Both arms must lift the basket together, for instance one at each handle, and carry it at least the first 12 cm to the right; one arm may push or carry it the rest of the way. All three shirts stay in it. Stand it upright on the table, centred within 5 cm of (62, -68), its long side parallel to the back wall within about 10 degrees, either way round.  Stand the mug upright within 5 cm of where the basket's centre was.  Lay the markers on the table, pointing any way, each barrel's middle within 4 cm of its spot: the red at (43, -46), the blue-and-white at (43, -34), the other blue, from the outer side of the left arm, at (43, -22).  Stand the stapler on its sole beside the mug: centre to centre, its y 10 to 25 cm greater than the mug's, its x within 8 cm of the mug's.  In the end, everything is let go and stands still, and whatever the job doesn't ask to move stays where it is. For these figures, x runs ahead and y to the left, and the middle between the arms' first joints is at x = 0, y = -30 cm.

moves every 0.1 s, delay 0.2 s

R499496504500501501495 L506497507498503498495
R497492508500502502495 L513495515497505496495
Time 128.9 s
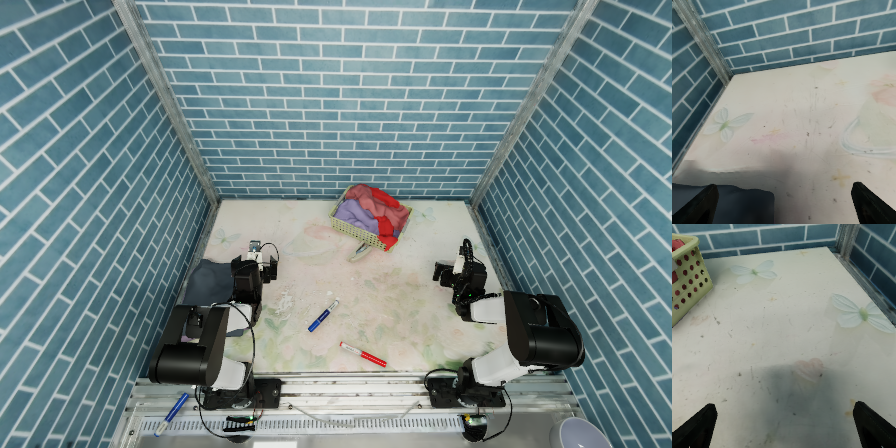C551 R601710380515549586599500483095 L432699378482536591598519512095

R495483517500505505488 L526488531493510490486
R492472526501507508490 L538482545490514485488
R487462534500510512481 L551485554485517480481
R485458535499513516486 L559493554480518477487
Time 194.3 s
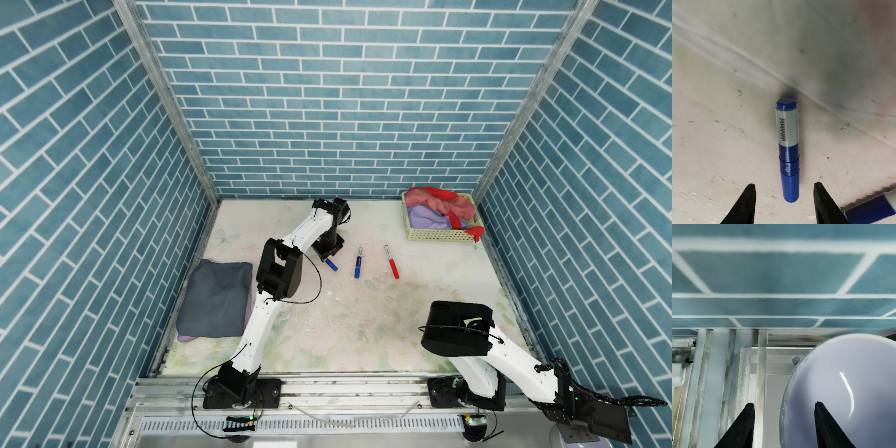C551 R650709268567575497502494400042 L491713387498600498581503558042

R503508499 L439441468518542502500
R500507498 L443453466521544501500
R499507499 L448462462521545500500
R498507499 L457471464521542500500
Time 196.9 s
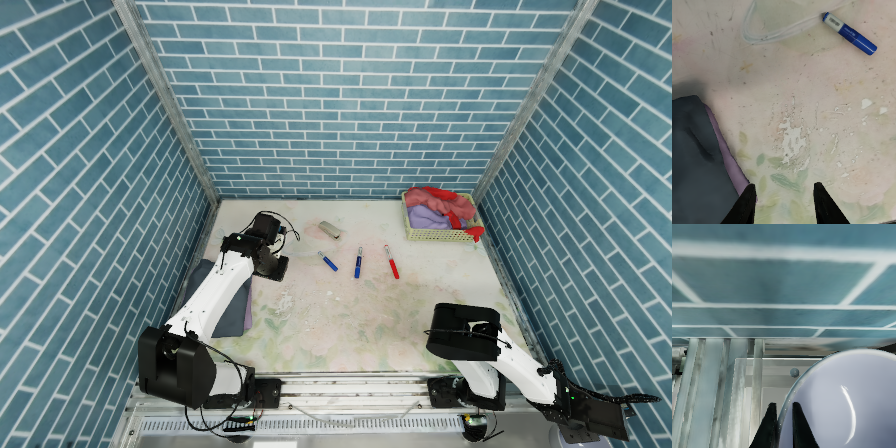C551 R652710268569572495502492400012 L455685355507595531597500477042

R499501502
R499501501
R499501501
R499501501
R499501502
R499501501
R499501501
R499491501
R499481502
R497461507501498501490
R496443509499497501490
R491432524497490499490
R488426536494483495490
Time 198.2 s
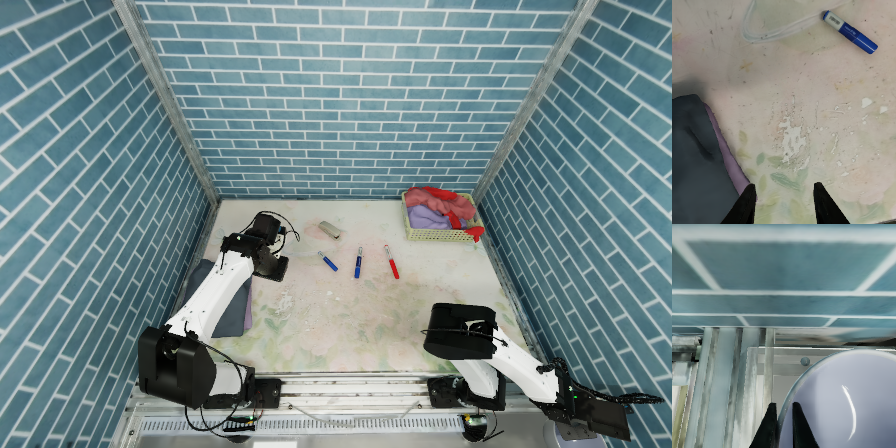C551 R647706274561579503506499400012 L455685355507595531597500477042

R480430547494476494490
R473437551494473495490
R472439551495469493490
R474438551497467491490
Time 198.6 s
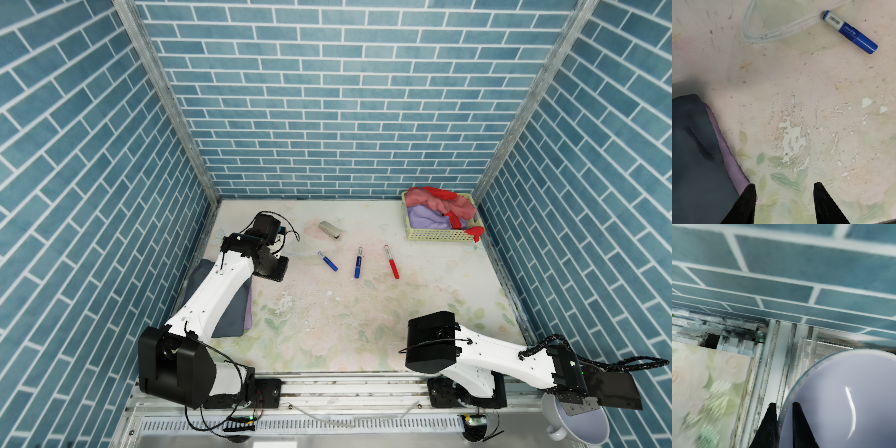C551 R639690289559579518530500405012 L455685355507595531597500477042

R478437548499466488490
R482436549501465486490
R486438550502464485490
R488441552503464486490
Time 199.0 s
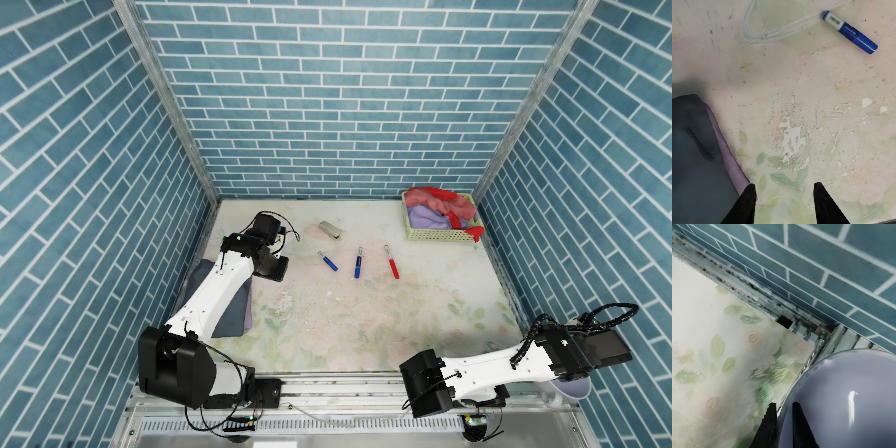C551 R626677307545579541566502425012 L455685355507595531597500477042

R488442555505464486490
R488441557507464485490
R484442560509464485490
R480442563511463486490
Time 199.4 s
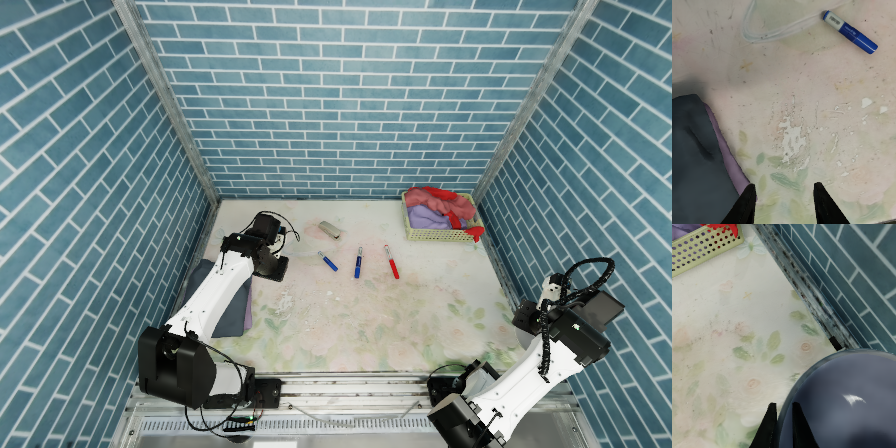C551 R615666326518580558594504465012 L455685355507595531597500477042

R473445566511462487490
R468446569512462488490
R461450570513463488490
R457454569514465489490
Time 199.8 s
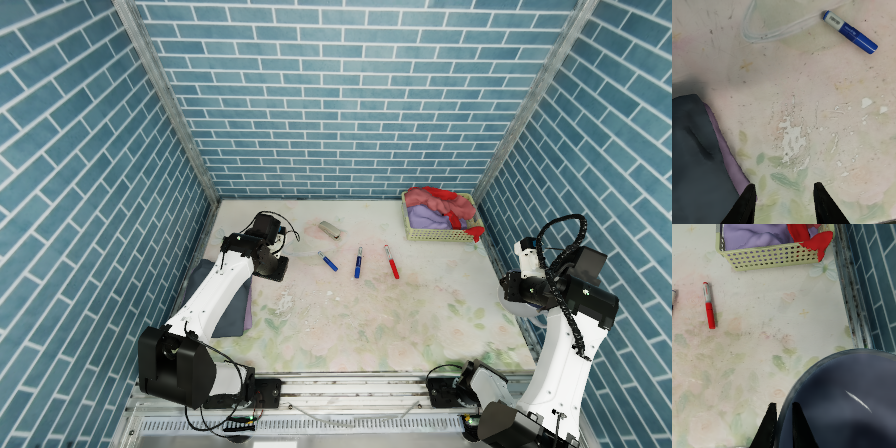C551 R604659342494580560600505503011 L455685355507595531597500477042

R453459568515467490490
R452460569517469491490
R449466570517471493490
R447470571518473494490
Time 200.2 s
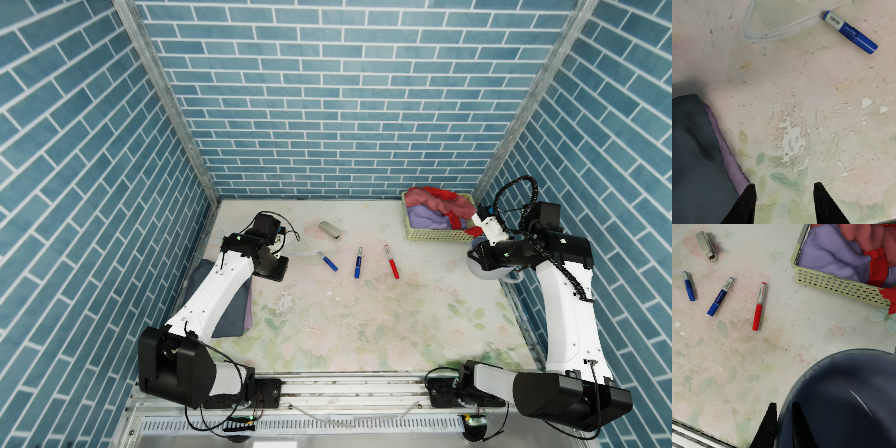C551 R586656359472582550591507541011 L455685355507595531597500477042

R445475571518475495490
R444479571519476496490
R444485571520478497490
R444489571520480498490
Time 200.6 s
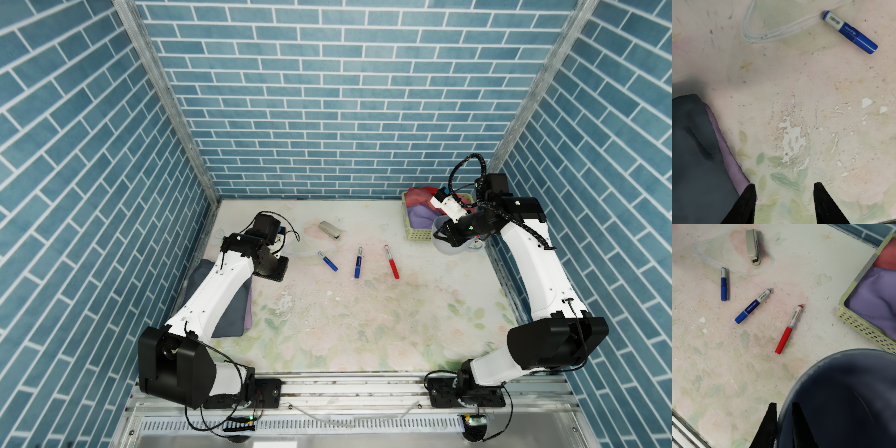C551 R566658376459583537576508565011 L455685355507595531597500477042

R446496571520482500490
R446500571521483501490
R449506571521484502490
R451510570521485502490
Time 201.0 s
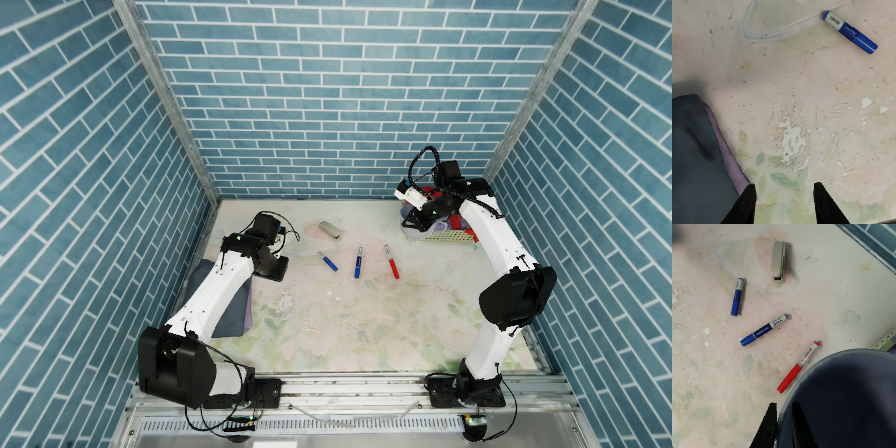C551 R548668392453583528562509578011 L455685355507595531597500477042

R454514570522487504490
R457518568522488504490
R463521566522490505490
R466523566523491506490
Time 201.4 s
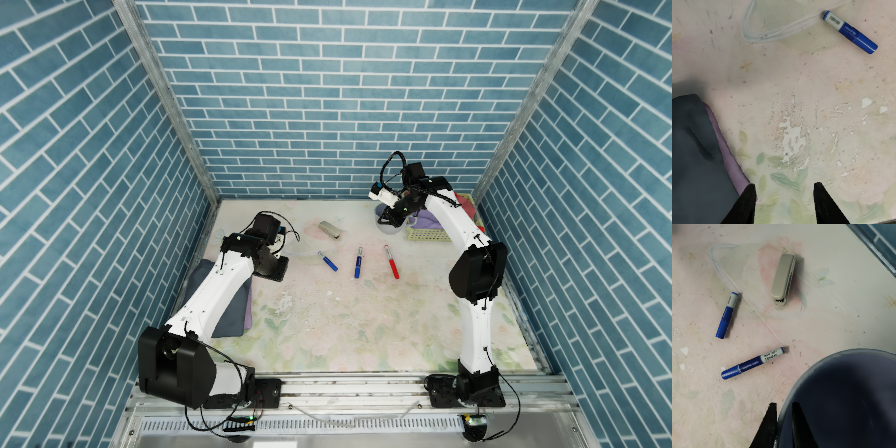C551 R533688409448583521550509586011 L455685355507595531597500477042

R474519558523493506490
R480514550522494506490
R485501541522495505490
R487492535522496505490
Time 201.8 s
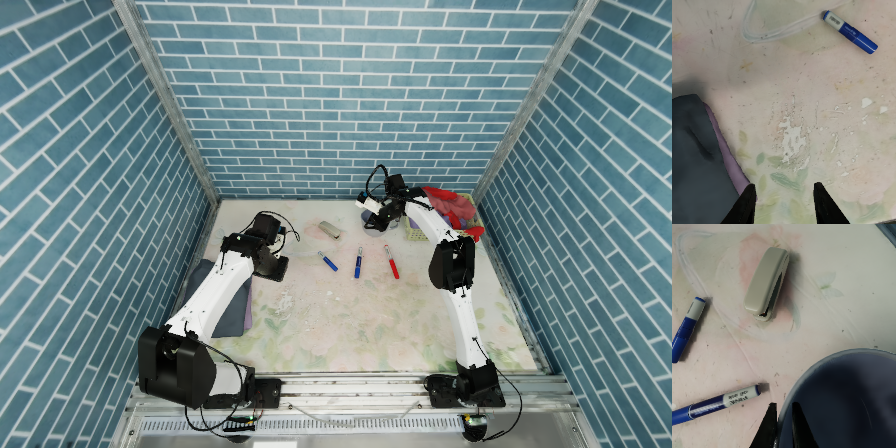C551 R527707418445581520545509589011 L455685355507595531597500477042

R491495529519497503490
R493498524516498502490
R496499518512499501490
R497501514509500500490
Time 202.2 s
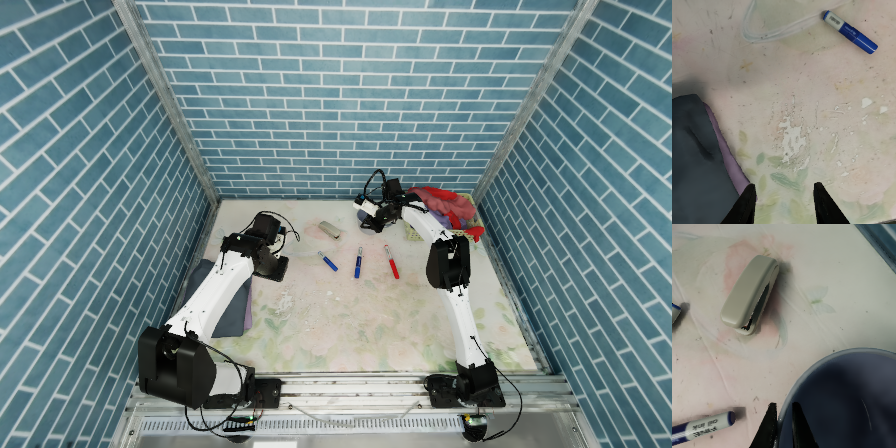C551 R525709423441576527542501591011 L455685355507595531597500477042

R498501510507500500490
R499502508506501499490
R500502507504501499490
R500501506503501499490
